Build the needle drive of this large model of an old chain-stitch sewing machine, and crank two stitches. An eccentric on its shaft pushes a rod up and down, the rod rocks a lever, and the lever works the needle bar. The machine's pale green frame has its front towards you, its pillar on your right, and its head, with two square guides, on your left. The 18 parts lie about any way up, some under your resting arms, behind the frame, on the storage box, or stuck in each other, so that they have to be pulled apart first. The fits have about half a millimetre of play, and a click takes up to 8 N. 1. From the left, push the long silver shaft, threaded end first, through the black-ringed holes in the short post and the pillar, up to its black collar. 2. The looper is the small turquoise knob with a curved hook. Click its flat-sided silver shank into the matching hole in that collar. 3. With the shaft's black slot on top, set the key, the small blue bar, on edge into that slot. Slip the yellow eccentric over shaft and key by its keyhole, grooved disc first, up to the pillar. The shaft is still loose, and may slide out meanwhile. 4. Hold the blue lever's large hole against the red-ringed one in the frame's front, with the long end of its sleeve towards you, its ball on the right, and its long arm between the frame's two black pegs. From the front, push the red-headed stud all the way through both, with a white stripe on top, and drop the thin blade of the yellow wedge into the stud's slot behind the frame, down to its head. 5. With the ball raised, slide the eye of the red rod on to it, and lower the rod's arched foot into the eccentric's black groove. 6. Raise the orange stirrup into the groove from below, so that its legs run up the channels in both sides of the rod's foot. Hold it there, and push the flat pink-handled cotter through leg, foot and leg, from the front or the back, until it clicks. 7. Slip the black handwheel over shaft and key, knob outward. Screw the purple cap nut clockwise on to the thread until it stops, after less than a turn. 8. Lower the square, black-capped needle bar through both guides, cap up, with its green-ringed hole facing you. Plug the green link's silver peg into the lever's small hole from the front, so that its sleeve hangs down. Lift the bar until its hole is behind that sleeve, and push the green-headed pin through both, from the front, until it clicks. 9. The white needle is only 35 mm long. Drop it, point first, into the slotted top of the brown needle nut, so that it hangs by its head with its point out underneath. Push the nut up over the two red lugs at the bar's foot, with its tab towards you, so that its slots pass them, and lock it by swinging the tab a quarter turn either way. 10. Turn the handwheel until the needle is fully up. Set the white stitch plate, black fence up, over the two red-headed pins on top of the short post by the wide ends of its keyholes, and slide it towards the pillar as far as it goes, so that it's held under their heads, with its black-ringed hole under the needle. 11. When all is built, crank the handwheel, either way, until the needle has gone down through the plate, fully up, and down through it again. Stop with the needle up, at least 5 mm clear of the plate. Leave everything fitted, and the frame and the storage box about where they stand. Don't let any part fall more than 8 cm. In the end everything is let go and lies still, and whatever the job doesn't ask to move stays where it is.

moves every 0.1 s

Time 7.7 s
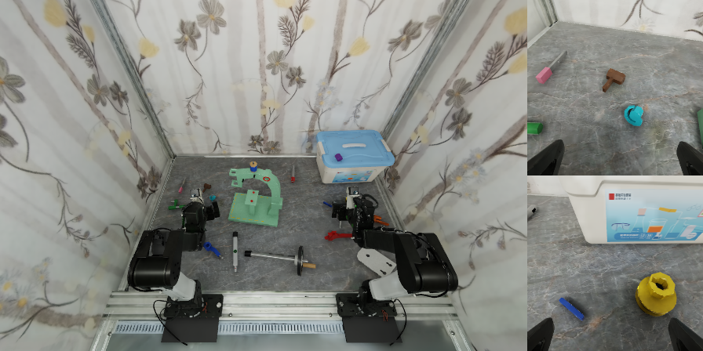C551 R590707378503548587600496499096 L434707379492544590599491514095

R500488500499500500464 L500487500499500500465
R500476499498500500464 L500475500497500500465
R493463490492498501481 L501463489490502501481
R486454482487496503500 L502456479484503502500
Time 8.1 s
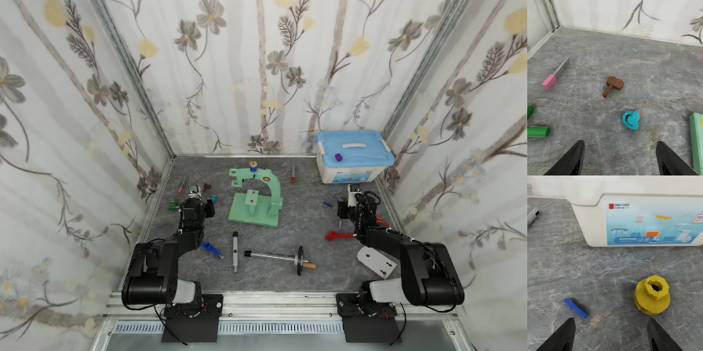C551 R589699377502550586600496500061 L434698378492545589599492514061

R479461468480495503500 L503466463475504502500
R474476456472494503500 L503483451467505502500
R472488447467494502500 L504495444462506502500
R475490444465495501500 L503497440460506501500
